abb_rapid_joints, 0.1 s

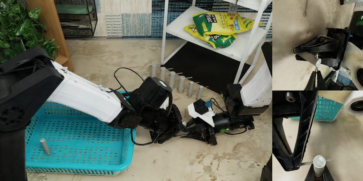R joints 5 111 38 -9 -70 -83, 246 -124 21, -5 94 -34, 100 6 1, 13. L joints -58 106 56 9 13 -74, 217 -118 67, 18 -74 -65, 10 -64 76, 5. Camera -244 0 713, 69 2 -72, 2 -100 -2
T_ROB_R: MoveAbsJ [4.8,111.0,38.3,-9.3,-69.8,-83.4], vmax, fine, tool0;
T_ROB_R: g_MoveTo 13.0;
T_ROB_L: MoveAbsJ [-58.4,106.2,55.5,9.1,13.0,-74.1], vmax, fine, tool0;
T_ROB_L: g_MoveTo 5.1;

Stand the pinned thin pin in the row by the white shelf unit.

T_ROB_R: MoveAbsJ [4.4,110.3,37.7,-8.5,-68.6,-82.0], vmax, fine, tool0;
T_ROB_R: g_MoveTo 0.0;
T_ROB_L: MoveAbsJ [-56.5,107.9,57.5,8.7,12.5,-73.0], vmax, fine, tool0;
T_ROB_L: g_MoveTo 0.0;
